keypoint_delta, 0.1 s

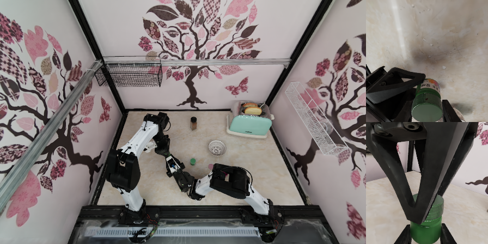R -90 770 389, -50 -2 87, 86 -17 49, 33. L -101 731 401, 21 97 -12, 0 12 99, 34. Camera 885, -1 76 65, 100 2 0

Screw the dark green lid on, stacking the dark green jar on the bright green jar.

R500499500506498504497500498 L501506499503496486496502517
